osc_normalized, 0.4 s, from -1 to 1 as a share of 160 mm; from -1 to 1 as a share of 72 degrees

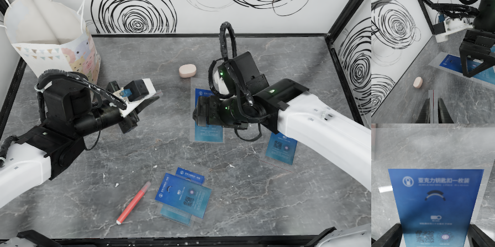R 326 -71 148, 34 39 -86, 11 -92 -37, 79. L 332 70 230, 56 -78 -28, -81 -45 -38, 10. Camera 3 1 721, 47 -1 -88, 0 -100 1

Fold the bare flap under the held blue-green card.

[-0.399, 0.213, -0.246, -0.072, 0.182, -0.111, -0.40, 0.284, 0.502, 0.377, -0.047, 0.084, 0.262, 1.00]
